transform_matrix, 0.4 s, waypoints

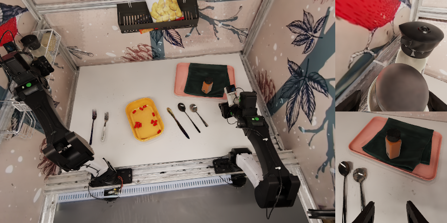R 269 -286 153, 75 16 -65, 21 -98 0, 41. L 410 539 386, 83 42 -36, 46 -89 0, 84. Camera -170 25 945, 47 -3 -88, -10 -99 -2
right matrix: 0.631 0.206 0.748 0.269 0.135 -0.978 0.156 -0.286 0.764 0.003 -0.645 0.153; gripper: 0.041
left matrix: 0.319 0.455 0.831 0.410 0.166 -0.890 0.424 0.539 0.933 0.002 -0.360 0.386; gripper: 0.084

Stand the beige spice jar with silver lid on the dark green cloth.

right gripper: 0.042
left matrix: 0.308 0.457 0.834 0.417 0.161 -0.889 0.428 0.542 0.938 0.003 -0.348 0.385; gripper: 0.085
